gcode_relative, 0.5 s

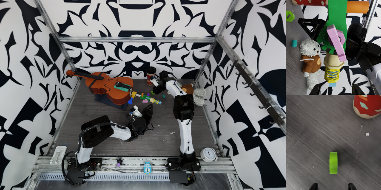R 550 -157 71, 38 33 -86, 64 -77 -1, 32. L 321 -102 171, 92 -38 0, -1 -3 100, 35. Camera -137 -39 897, 61 -1 -79, 0 -100 1

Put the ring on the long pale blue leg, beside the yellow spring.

T1 G91 G1 X6.5 Y6.9 Z-22.4 A-0.8 B0.0 C-0.6 S31.3
T2 G91 G1 X0.0 Y0.0 Z0.0 A0.0 B0.0 C0.0 S35.1
